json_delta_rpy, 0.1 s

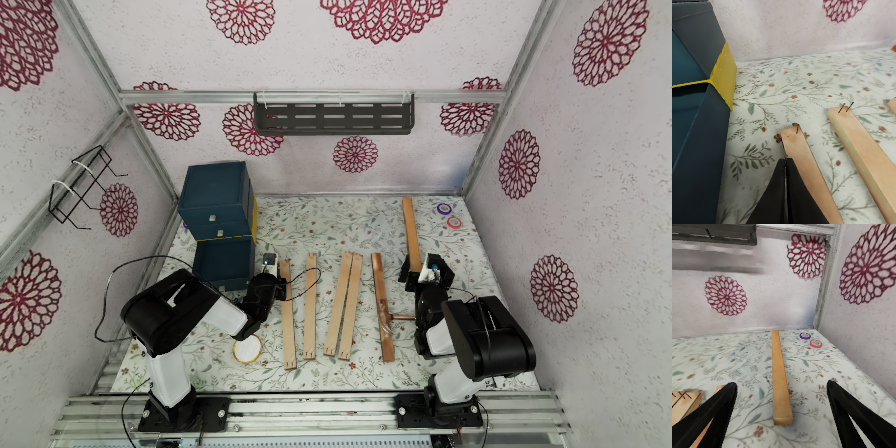R 350 -316 143, 98 -18 -7, -18 -98 1, 93. L 375 124 44, 90 -11 -43, -14 -99 -4, 0. Camera -111 -55 872, 64 -1 -77, -1 -100 0

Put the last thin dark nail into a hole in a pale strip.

{"left": {"rotation": {"roll": -0.2, "pitch": 0.0, "yaw": 0.0}}}
